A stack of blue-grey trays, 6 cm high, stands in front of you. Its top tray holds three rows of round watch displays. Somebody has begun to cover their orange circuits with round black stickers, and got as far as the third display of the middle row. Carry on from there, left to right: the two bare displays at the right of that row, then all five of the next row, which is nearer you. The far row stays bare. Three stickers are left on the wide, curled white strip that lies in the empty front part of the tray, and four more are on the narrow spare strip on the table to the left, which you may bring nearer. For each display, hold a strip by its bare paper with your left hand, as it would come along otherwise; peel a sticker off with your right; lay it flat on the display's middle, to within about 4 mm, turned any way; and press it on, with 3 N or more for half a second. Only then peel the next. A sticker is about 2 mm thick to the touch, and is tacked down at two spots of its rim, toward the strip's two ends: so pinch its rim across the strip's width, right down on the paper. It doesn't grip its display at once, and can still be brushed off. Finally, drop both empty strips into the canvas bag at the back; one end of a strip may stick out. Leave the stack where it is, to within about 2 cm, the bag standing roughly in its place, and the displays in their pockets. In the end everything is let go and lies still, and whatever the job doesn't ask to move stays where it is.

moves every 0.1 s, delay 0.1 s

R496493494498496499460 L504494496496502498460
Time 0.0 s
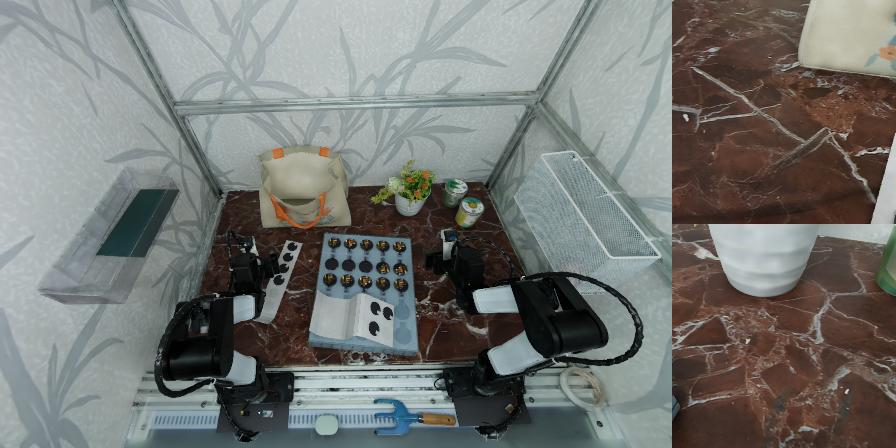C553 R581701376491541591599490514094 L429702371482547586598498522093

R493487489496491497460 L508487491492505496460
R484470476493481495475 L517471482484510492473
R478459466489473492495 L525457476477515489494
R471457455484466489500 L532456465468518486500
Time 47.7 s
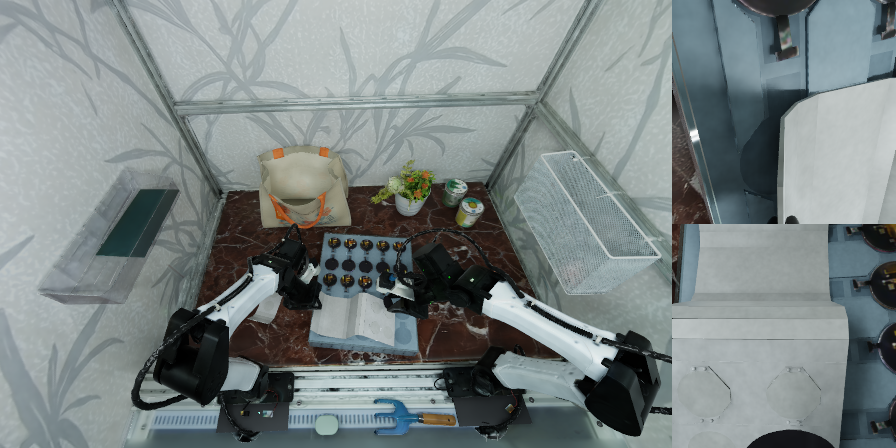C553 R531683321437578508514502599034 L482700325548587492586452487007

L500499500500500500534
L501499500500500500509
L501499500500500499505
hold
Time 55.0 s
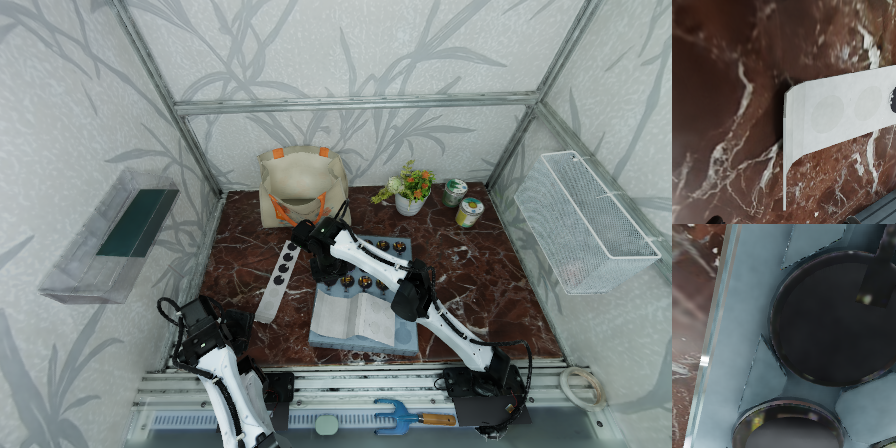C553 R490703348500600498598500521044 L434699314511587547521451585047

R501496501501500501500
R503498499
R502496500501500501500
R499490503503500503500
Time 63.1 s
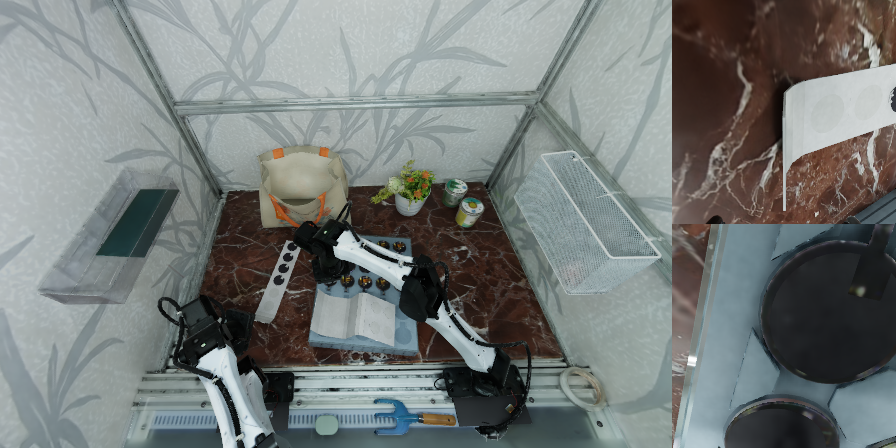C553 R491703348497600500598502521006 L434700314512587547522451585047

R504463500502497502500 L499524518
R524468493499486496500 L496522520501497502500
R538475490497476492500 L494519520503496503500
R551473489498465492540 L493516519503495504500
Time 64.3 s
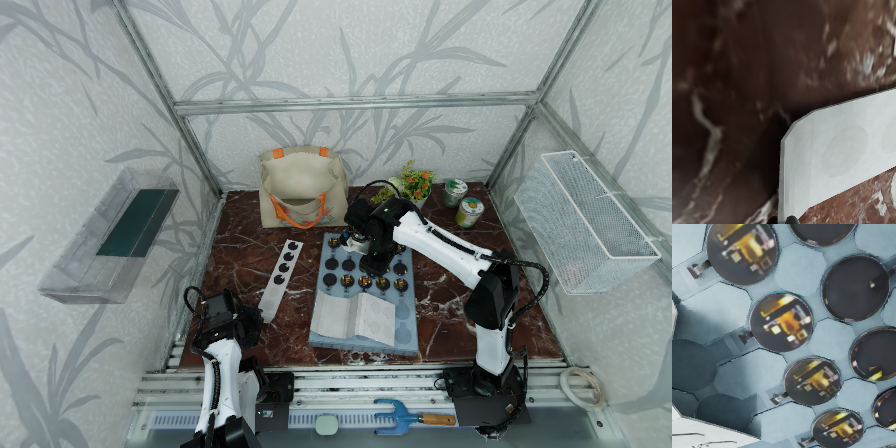C553 R527681344499600500549501587049 L437712322514587547523451584001

R562482462501473503500 L495429508507504499500
R562485458500477503500 L498414508509507498500
R562487457499480502500 L503414503507510497500
R556491460498482501500 L514428499505517494500
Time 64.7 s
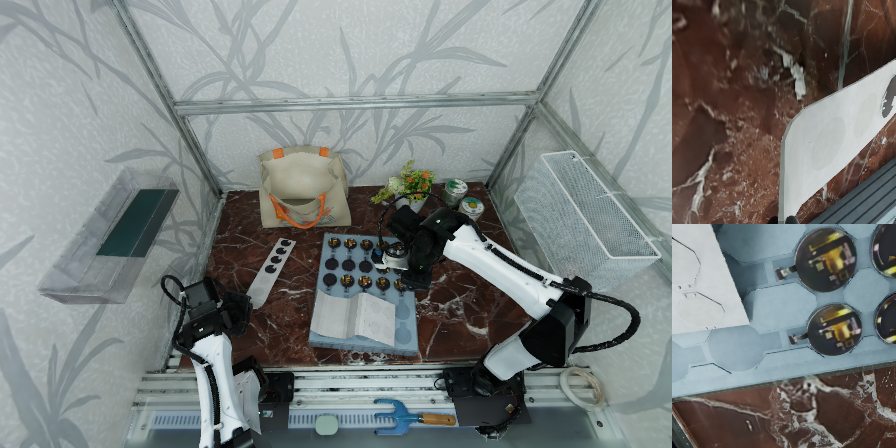C553 R548675333497600502527499596049 L433689326512582556525443579000

R550493461497484500500 L523438497504523492500
R535496468496487500500 L534460497505531490500
R525498474495489499500 L542474498506537490500
R513500482494492499500 L546483498508541490500
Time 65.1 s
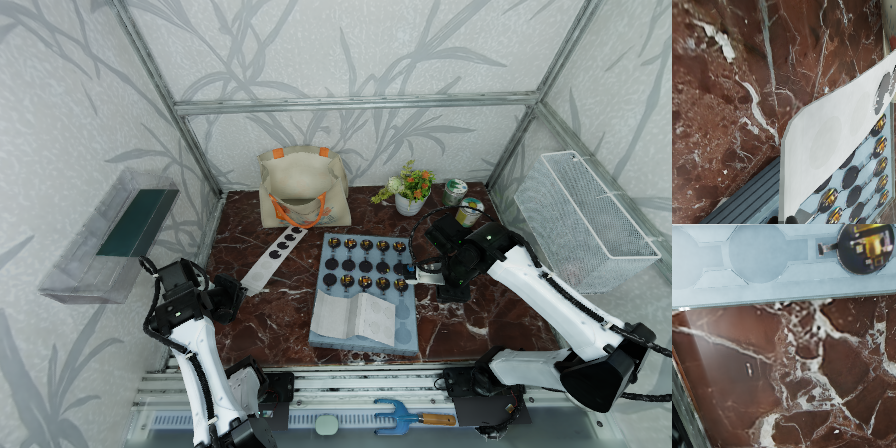C553 R564672324496600505515496599049 L437671327528578556536438569000

R506501487494495500500 L546482500510542491500
R503501489494497500500 L544483500511543491500
R502501490494498500500 L541486498511542492500
R502501490494498500500 L539493493509542492500
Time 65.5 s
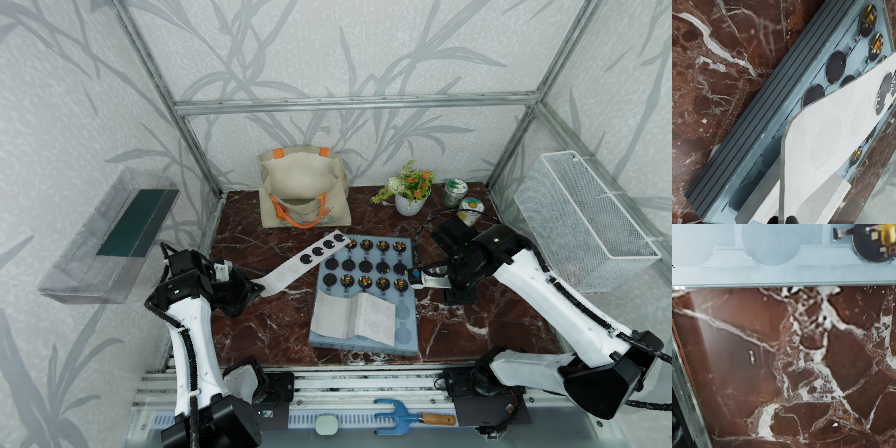C553 R566672323496600504511496599049 L449670328554573541555432549000

R502501490494499500500 L537497490508542493500
R501501492495499500500 L535499487507542493500
R500501494497500500500 L534499487507542493500
R500501497 L528501488506537493500
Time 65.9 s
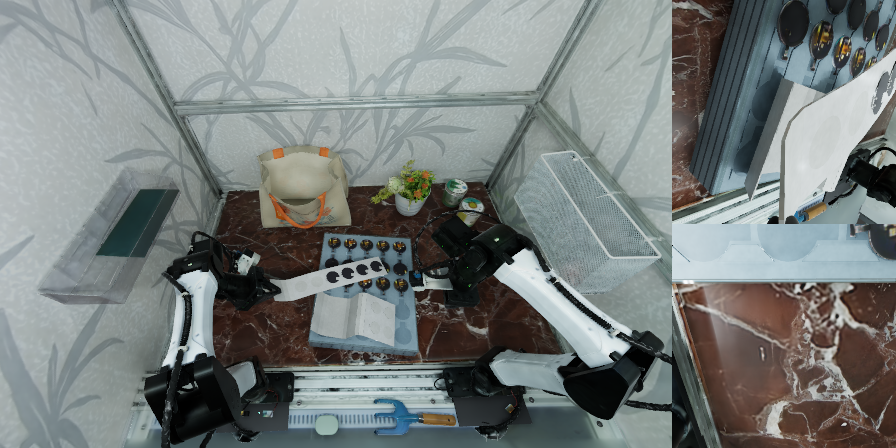C553 R566672321496600501510500600049 L459673326571569515566428521000

L524502489505533493500
R490501499 L516504492504521499500
R481502498 L512506494503513504500
R460504496 L506511496503506509500
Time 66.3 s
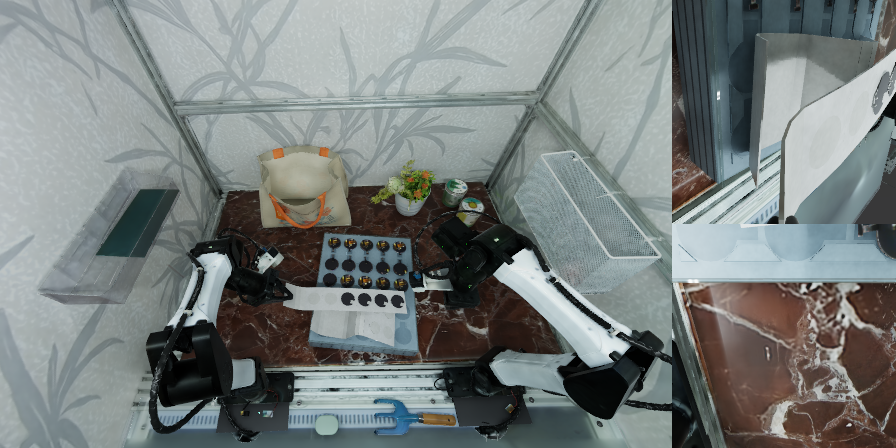C553 R565672320496600499509501600049 L466676323574567494567426498000

R443504496 L502518498503502513500
R438503499503504502500 L499520498501500513500
R440501503505507503500 L498519499501499512500
R454499505505508504500 L497512501500498508500
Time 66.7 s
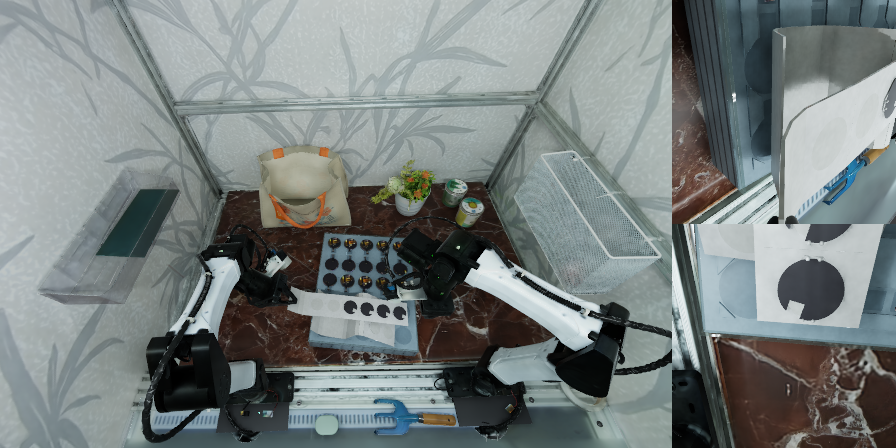C553 R550675315500600495503505600049 L467681322566575493575434492000

R464497506505507504500 L497507500500498505500
R478496507505506504500 L498502500499498502500
R486495507504505504500
R490495507504504503500 L500499497
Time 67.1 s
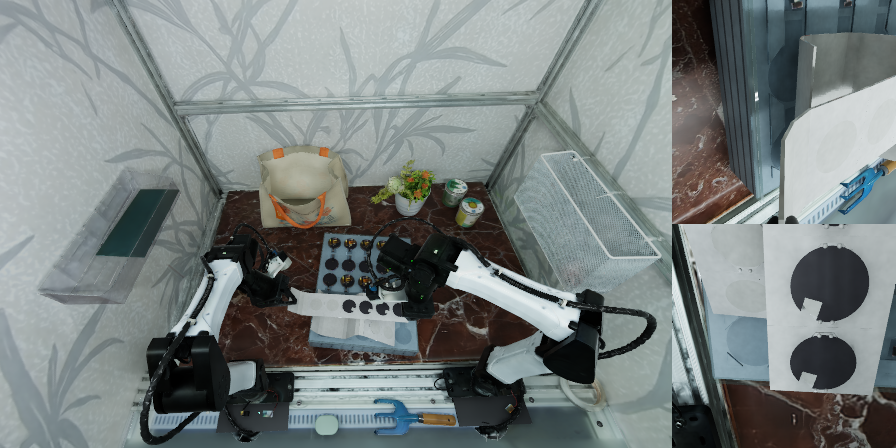C553 R542676315499600496507504600049 L467684323562578495578438492000

R491495507504503503500 L501499497
R491496507504502503500 L501499497
R491496507504501503500 L500499497
R492497506503501502500 L500499497
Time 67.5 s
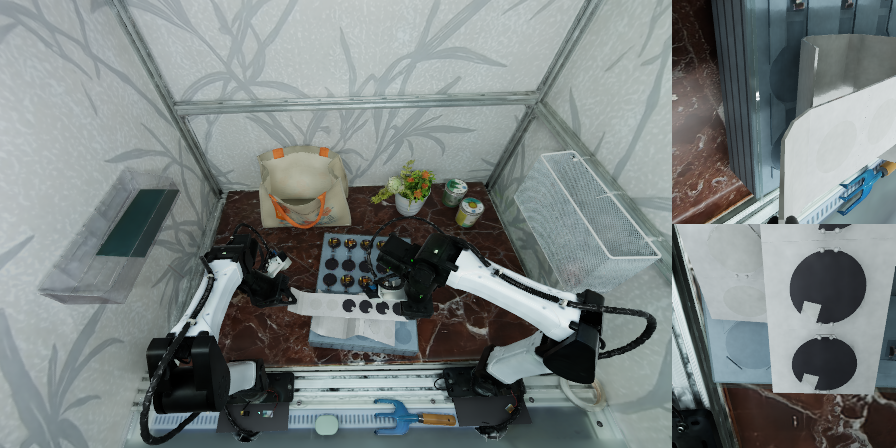C553 R541676315498600497509503600049 L467684323562578495578438493000

R494498504503501501500 L500500497
R497499503 L500500497
L500500498
hold
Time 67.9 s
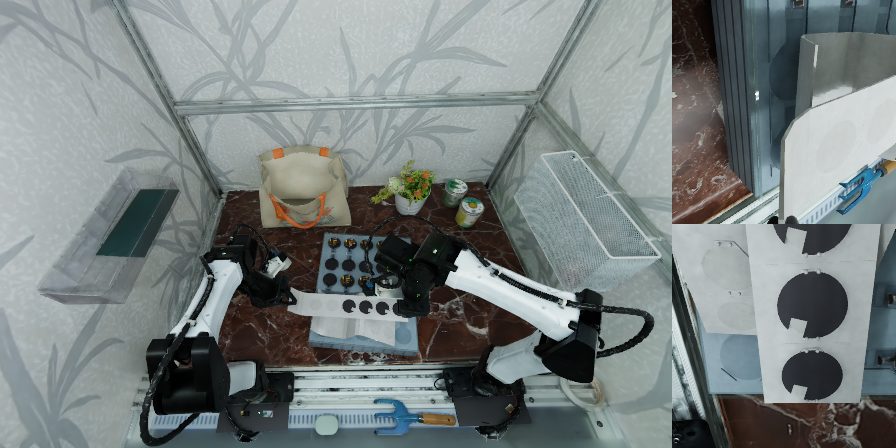C553 R539675316496600499510501599049 L467684323562578494578438493000

hold
hold
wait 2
R501509501500499502500
R502518503500498504500
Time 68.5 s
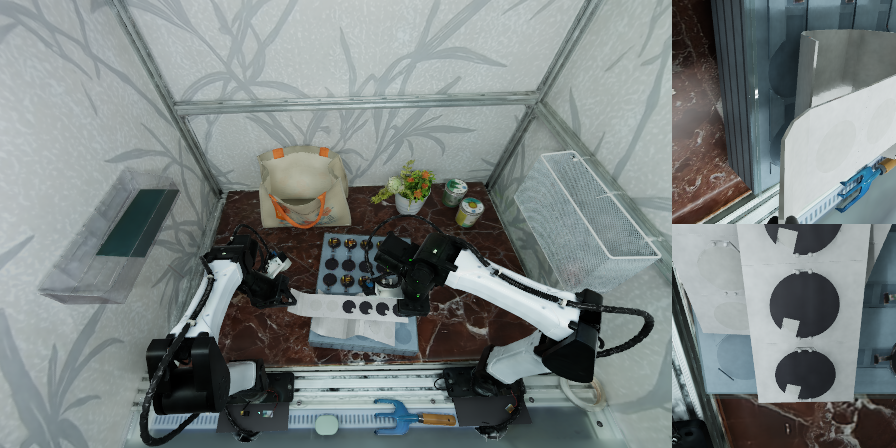C553 R539675317496600500510500599049 L467684322562578494578438494000

R503530505501497505500
R503534506501496508500
R500529507502496510500
R496524507503495510500
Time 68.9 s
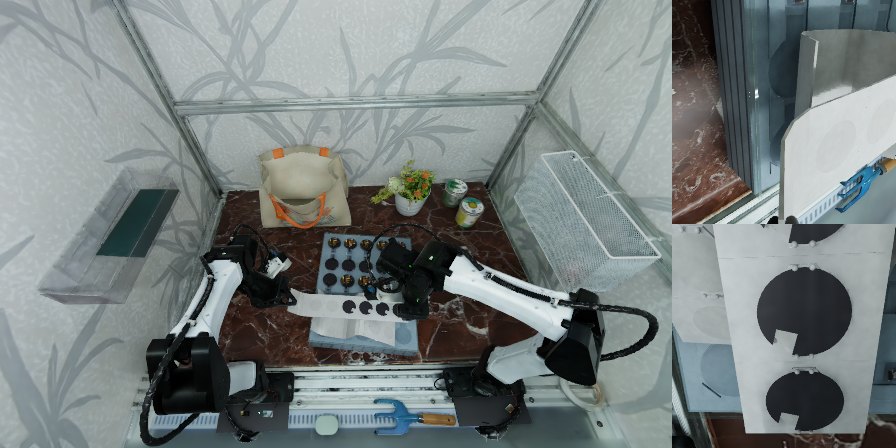C553 R541685318496600499510501600049 L467684322562578494578438494000

R494516505503495509500
R494511503502496507500
R495508502501497506500
R497507500501498504500
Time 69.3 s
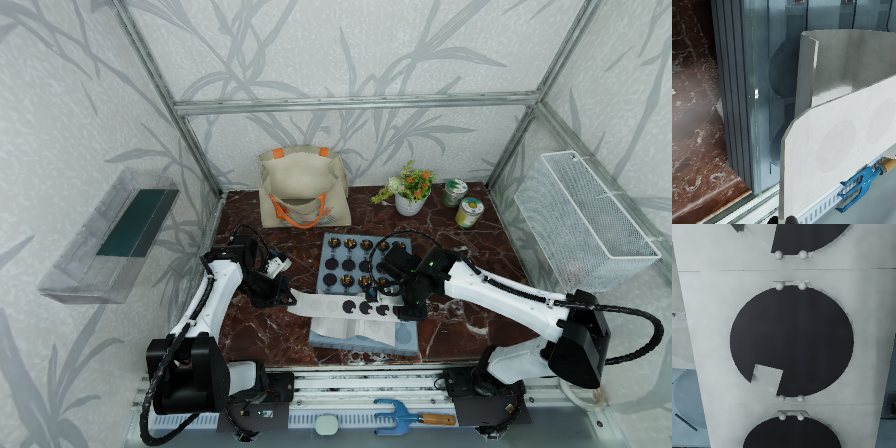C553 R540691319491600501507499600049 L467684322562578494578438494000

R499505498500498503500
R501503498
R501502497
R502502496
